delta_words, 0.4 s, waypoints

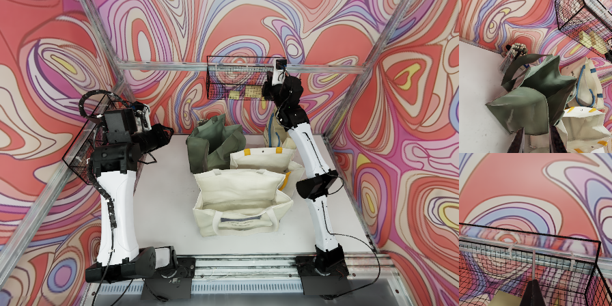R 169 402 745, -23 -16 96, 97 -4 23, 2. L -203 460 456, 30 51 81, 86 -52 0, 21. Camera 886, 1 78 63, 100 -1 0

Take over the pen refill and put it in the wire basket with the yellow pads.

R down 2 away 1 tipnear 1 tipright 1 open 25 L right 0 tipaway 0 close 1
